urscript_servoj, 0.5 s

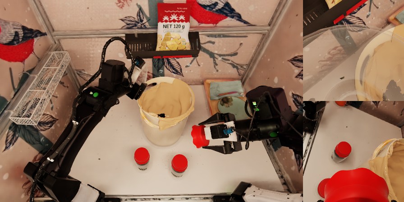R joints 39 63 100 -78 -28 -54, 125 -106 409, 21 78 -59, 91 7 42, 64. L joints -25 84 98 -39 1 21, 392 114 397, 80 -39 -46, -56 -77 -32, 74. Camera -125 50 876, 64 1 -77, -1 -100 -2
servoj([0.6879, 1.0911, 1.7384, -1.3690, -0.4871, -0.9487]) # right
rq_move(82) # right
servoj([-0.4412, 1.4678, 1.7029, -0.6889, 0.0163, 0.3631]) # left
rq_move(53) # left

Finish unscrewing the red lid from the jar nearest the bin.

servoj([0.6909, 1.0200, 1.5354, -1.1884, -0.6516, -0.6316]) # right
rq_move(111) # right
servoj([-0.2882, 1.3703, 1.6466, -0.7406, 0.0211, 0.1552]) # left
rq_move(82) # left
